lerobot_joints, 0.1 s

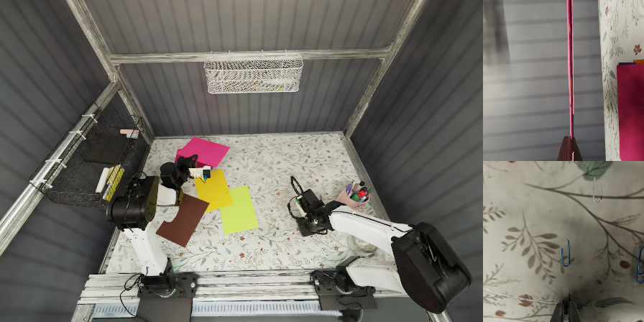R joints 26 76 30 -35 5 13, 192 -222 14, 17 0 -98, 23 -97 4, 6. L joints 1 114 43 63 21 93, 497 253 128, 93 -35 -12, -11 6 -99, 1. Camera -79 23 821, 62 2 -79, -1 -100 -3
{"right_j1.pos": 25.5, "right_j2.pos": 76.2, "right_j3.pos": 30.5, "right_j4.pos": -35.3, "right_j5.pos": 5.1, "right_j6.pos": 13.1, "right_grip.pos": 6, "left_j1.pos": 1.4, "left_j2.pos": 113.9, "left_j3.pos": 43.3, "left_j4.pos": 63.4, "left_j5.pos": 21.1, "left_j6.pos": 93.5, "left_grip.pos": 1}

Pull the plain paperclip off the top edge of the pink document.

{"right_j1.pos": 25.9, "right_j2.pos": 74.9, "right_j3.pos": 29.5, "right_j4.pos": -33.4, "right_j5.pos": 4.1, "right_j6.pos": 12.7, "right_grip.pos": 1, "left_j1.pos": 1.0, "left_j2.pos": 117.3, "left_j3.pos": 49.0, "left_j4.pos": 53.0, "left_j5.pos": 12.6, "left_j6.pos": 92.2, "left_grip.pos": 0}
